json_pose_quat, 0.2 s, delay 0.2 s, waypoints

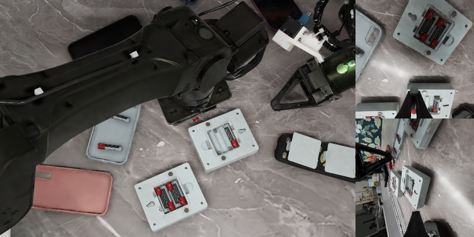R 282 -132 72, -27 80 -53, 33 -44 -83, 0. L 279 16 78, 16 4 -99, 41 -91 3, 9. Camera 11 13 723, 35 3 -94, 1 -100 -3
{"right": {"position": [0.282, -0.132, 0.072], "rotation": [0.483, -0.848, -0.215, 0.036], "gripper": 0.000}, "left": {"position": [0.279, 0.016, 0.078], "rotation": [0.005, -0.974, -0.208, -0.085], "gripper": 0.009}}

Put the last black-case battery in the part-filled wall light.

{"right": {"rotation": [0.483, -0.848, -0.216, 0.036]}, "left": {"position": [0.253, -0.022, 0.085], "rotation": [-0.003, -0.971, -0.206, -0.124], "gripper": 0.002}}
